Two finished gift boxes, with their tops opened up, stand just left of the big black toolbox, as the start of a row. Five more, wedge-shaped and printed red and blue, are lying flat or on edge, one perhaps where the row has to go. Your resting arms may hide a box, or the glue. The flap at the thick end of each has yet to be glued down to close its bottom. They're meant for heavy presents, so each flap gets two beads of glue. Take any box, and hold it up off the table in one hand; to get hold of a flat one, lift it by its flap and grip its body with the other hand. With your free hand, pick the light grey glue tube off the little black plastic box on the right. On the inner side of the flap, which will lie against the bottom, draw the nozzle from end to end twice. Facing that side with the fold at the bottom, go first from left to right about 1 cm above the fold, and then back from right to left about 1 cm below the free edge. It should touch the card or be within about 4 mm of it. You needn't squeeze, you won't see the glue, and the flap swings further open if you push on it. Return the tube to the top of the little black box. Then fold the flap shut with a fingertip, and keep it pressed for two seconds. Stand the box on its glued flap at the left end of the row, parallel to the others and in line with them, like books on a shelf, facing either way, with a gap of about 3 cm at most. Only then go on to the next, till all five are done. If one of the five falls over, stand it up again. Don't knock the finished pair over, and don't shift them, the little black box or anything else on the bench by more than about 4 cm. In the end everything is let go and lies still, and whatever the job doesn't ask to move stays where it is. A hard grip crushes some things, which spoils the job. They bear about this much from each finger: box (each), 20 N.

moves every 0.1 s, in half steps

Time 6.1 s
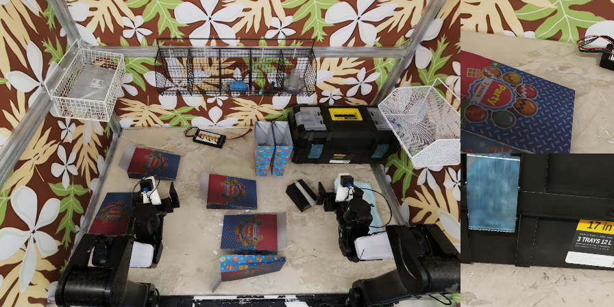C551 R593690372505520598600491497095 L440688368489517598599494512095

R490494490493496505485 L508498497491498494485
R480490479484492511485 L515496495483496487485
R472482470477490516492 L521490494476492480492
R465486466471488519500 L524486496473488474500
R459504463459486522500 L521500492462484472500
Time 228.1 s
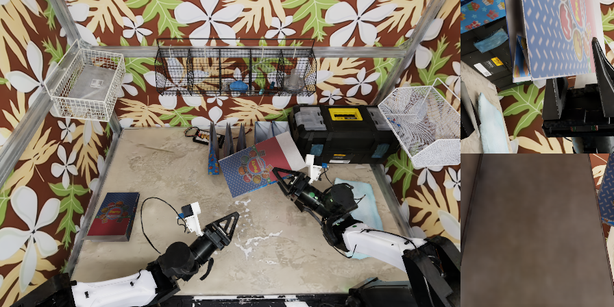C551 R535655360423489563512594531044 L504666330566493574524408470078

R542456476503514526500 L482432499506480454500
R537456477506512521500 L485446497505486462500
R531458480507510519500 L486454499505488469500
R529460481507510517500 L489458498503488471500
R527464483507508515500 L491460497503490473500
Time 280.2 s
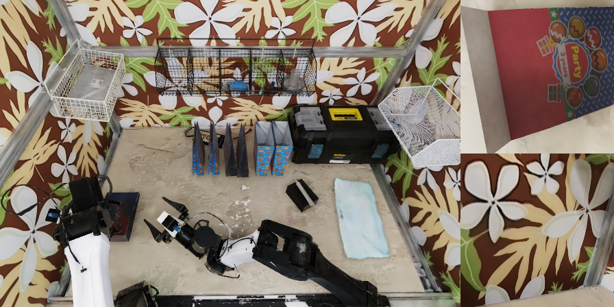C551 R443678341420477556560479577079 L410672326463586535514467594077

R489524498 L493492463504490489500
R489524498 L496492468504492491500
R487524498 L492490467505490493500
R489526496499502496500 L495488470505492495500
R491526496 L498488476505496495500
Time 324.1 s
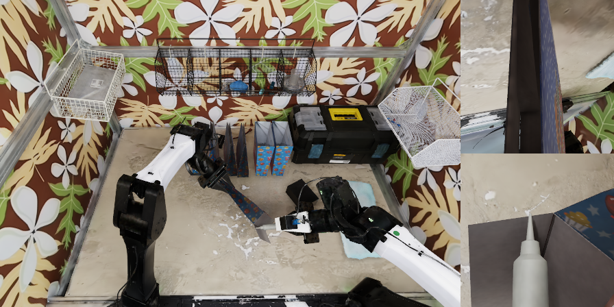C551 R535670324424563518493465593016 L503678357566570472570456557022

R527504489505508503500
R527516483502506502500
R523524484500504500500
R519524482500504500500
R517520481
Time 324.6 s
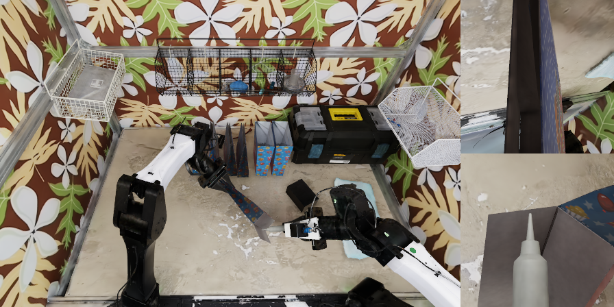C551 R539667321422558524497458591016 L503678357566569472570456557022

R515520483500502500500
R516522485500502500500
R516524485500502500500
R512524490
R509524494
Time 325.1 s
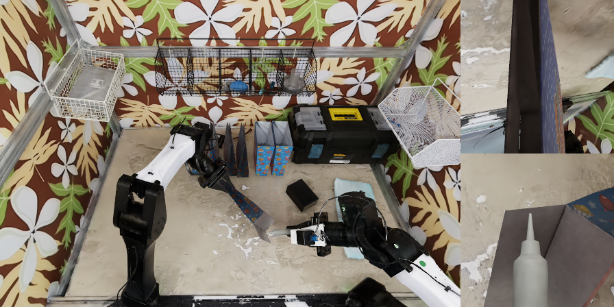C551 R541666318421555527498454589016 L503678357566569472570456557022

R506524497493502497500
R504524497493502497500
R503526495491502497500
R504526497491502497500
R504520497493502497500
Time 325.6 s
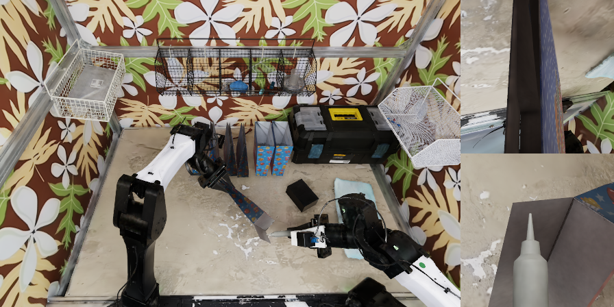C551 R541669318421556527498455589016 L503678357566569472570456557022

R502508500
hold
hold
hold
R485508507491496496500
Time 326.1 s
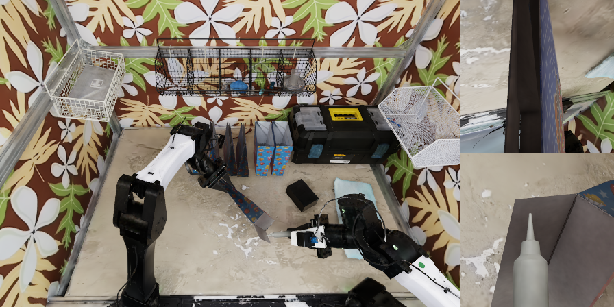C551 R541669318422556526498456590016 L503678357566569472570456557021

R470514515484492491500
R464512515484488491500
R465494508493488495500
R472484503500490500500
R478474500505490503500
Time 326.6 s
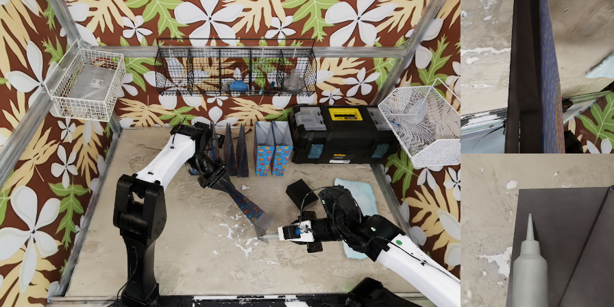C551 R537675320426565515491468594016 L503678357566569472570456557021

R491492506502498500500
R503508508498502498500
R509520506495504497500
R513532506491506494500
R515542503488506492500
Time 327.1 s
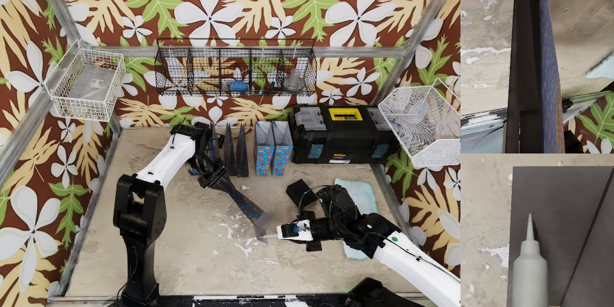C551 R538679320428568514492472596016 L503678357566569472570456557021

R515542503488506492500
R515542503488506492500
R515540505488506492500
R515540505486506492500
R516540507486506492500
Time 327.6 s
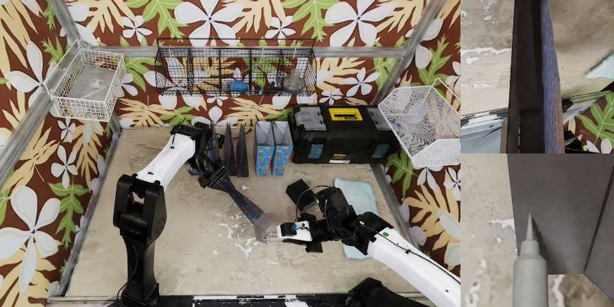C551 R541687321432573511496482598016 L503678357566569472570456557021

R515540505486506492500
R515540503486506492500
R515540503484506493500
R515540505484506491500
R511534504486504492500
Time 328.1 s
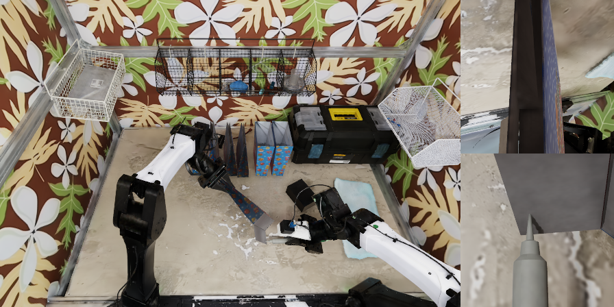C551 R545696322438578506501494600016 L503678357566569472570456557021

R509526503489504494500
R515500495507504503500
R522478488522506508500
R521466482531504513500
R513458483535502514500
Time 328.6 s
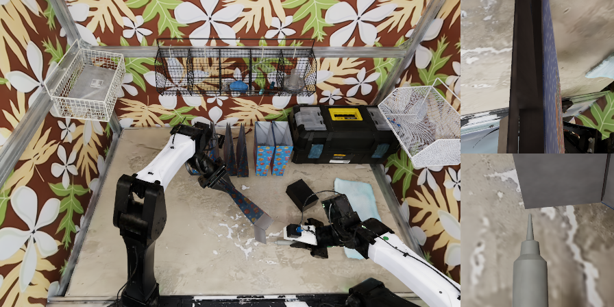C551 R548694321435575515506486599016 L503678357566569472570456557021

R509466482531500513500
R509472482526500512500
R504482489518500507500
R501490496509498503500
hold
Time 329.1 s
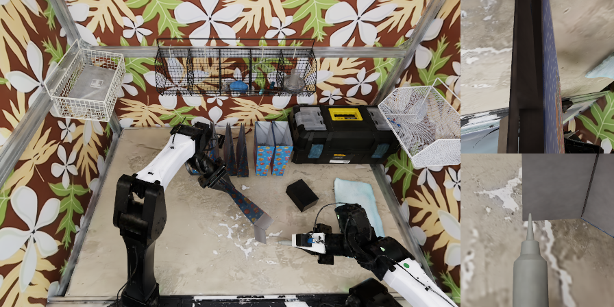C551 R550689318431567526508471595016 L503678357566569472570456557021

hold
hold
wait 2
R524498488502504502507
R549498477502510502500
R568500492499520504500
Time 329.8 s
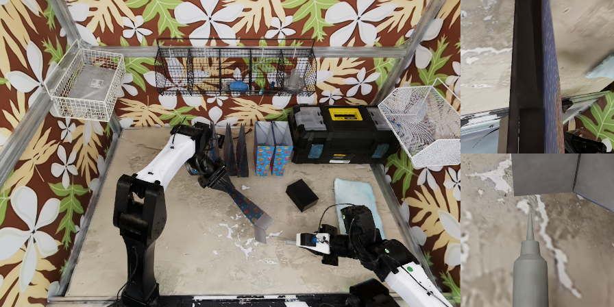C551 R555689319434567532515470594016 L503678357566569472570456557021

R568500506497524507500
R548506510493516507500
R540502521495514507500 L505498503500498502500
R537494534497514509500 L512496508501496504500
R539488546499518508500 L514494512503494504500
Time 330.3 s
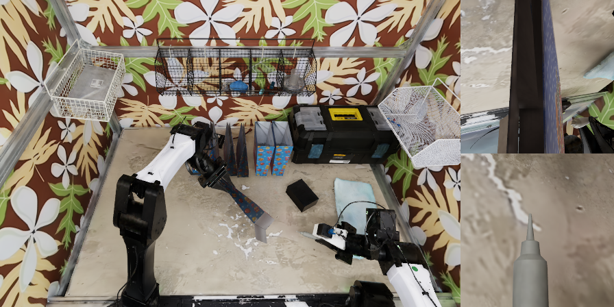C551 R569692324441569542535475590016 L504677358567569473569456558021

R540478562502520510500 L517494513503492506500
R538470576508520509500 L517498513501492508500
R540466586509522506500 L515496518504490509500
R537468593509526506500 L514496520504490511500
R536468599507528507500 L514500520504490511500
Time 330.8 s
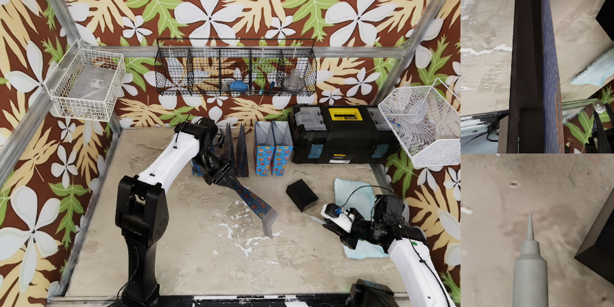C551 R577692337445569547549481585016 L508675359566571477568457560021

R538470601505532505500 L514502520502490512500
R536472607503534506500 L514504520502490512500
R532474610503538504500 L514506522502490512500
R526478609501538504500 L512508520502490514500
R512484610499538506500 L514508522502488514500
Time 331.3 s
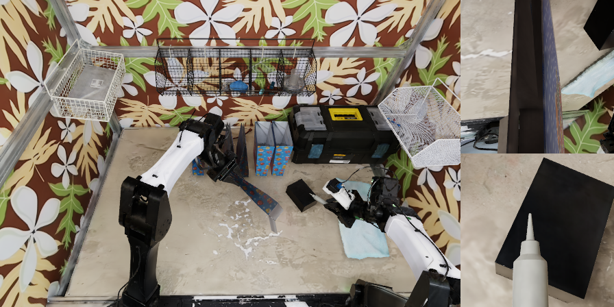C551 R581692354452570553565488575016 L511673361564574480567459562021

R502488611499542506500 L514506524502488514500
R497488596499538506500 L512506522502488512500
R478496583499540508500 L512506522502488512500
R466500573500540510500 L512508520502488512500
R457506565500538512500 L514508522502490512500
